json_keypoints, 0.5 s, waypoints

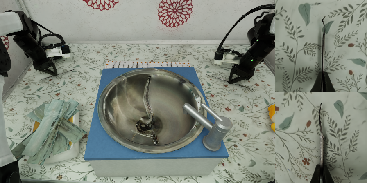R 453 -352 15, 9 20 -98, 86 -51 -3, 5. L 489 400 21, 11 -21 -97, -88 -48 1, 2. Camera -71 13 486, 70 3 -72, 3 -100 -2
{"right": {"points": [442.6, -376.4, 132.4, 442.2, -345.8, 15.7, 463.9, -358.6, 15.0]}, "left": {"points": [476.1, 425.3, 138.1, 479.5, 394.9, 21.5, 499.1, 405.7, 21.4]}}

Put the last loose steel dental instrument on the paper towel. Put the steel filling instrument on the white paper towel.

{"right": {"points": [460.5, -348.5, 207.1, 468.9, -320.2, 90.3, 484.4, -332.9, 90.1]}, "left": {"points": [472.7, 405.4, 203.0, 480.3, 376.7, 86.3, 496.4, 388.6, 86.1]}}
